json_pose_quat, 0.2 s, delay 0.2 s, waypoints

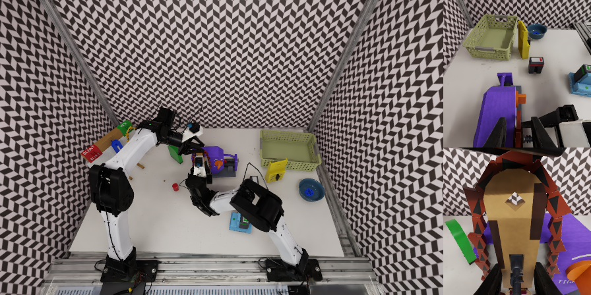R 403 53 125, 99 2 -13, 2 -100 -1, 36. L 416 45 230, 3 -86 -51, -100 -3 -1, 25. Camera -111 -40 878, 63 0 -78, -1 -100 0
{"right": {"position": [0.403, 0.053, 0.125], "rotation": [0.012, -0.752, -0.004, -0.659], "gripper": 0.036}, "left": {"position": [0.416, 0.045, 0.230], "rotation": [0.344, 0.621, -0.606, 0.360], "gripper": 0.025}}

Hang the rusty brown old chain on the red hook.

{"right": {"rotation": [0.010, -0.751, -0.006, -0.660], "gripper": 0.028}, "left": {"position": [0.417, 0.045, 0.230], "gripper": 0.000}}
